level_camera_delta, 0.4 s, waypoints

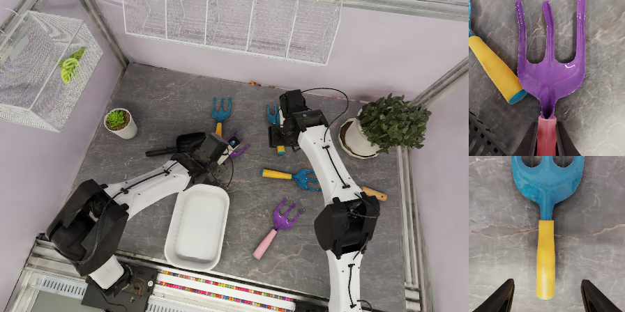R 168 727 335, -1 97 26, 100 -1 5, 69. L -65 754 272, 17 87 46, 64 26 -73, 19. Camera 781, 0 94 35, 100 0 0

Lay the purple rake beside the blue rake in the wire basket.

R500500500500500500499 L424319513512486482481
